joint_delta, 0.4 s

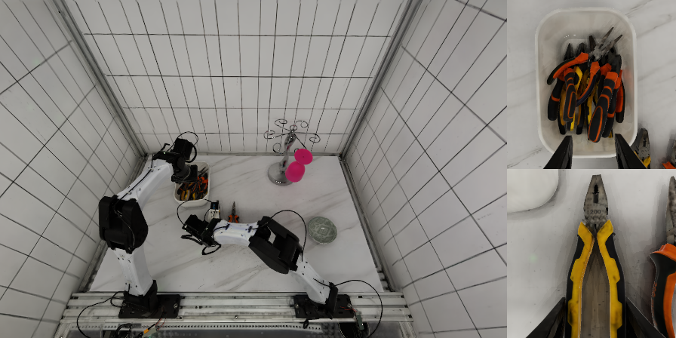R joints 64 130 93 -31 28 61, 291 114 20, 57 9 -81, -1 -99 -11, 53. L joints -13 113 100 -55 -7 -17, 461 224 153, 40 3 -92, 8 -100 0, 38. Camera -116 -55 899, 65 0 -76, 0 -100 0

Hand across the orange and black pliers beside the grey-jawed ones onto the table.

R500489498501500499517 L577514499484686571500
